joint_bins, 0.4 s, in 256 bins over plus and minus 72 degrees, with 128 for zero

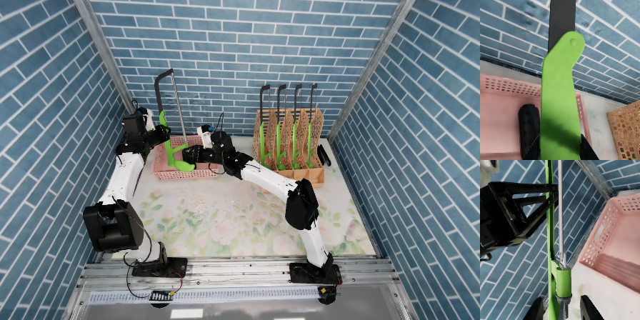R joints 51 125 113 -5 -17 41, 371 228 271, 34 90 -27, 57 -43 -70, 34. L joints 11 86 78 -21 20 -22, 459 334 294, 88 -18 -44, 6 -87 48, 28. Camera -148 34 882, 63 -2 -78, 3 -100 5

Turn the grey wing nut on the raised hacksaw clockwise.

128 128 127 128 128 128 0 128 128 128 128 128 128 0
